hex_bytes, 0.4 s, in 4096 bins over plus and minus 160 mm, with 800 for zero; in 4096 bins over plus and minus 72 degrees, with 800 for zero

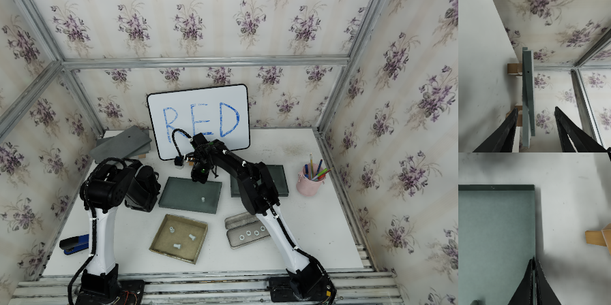R -146 839 567, -44 90 6, 16 1 99, 2. L -430 782 601, -75 2 66, 0 -100 2, 50. Camera 863, 0 76 65, 100 0 0

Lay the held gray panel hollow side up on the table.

7FD803800800800800FFF801809800800800800732
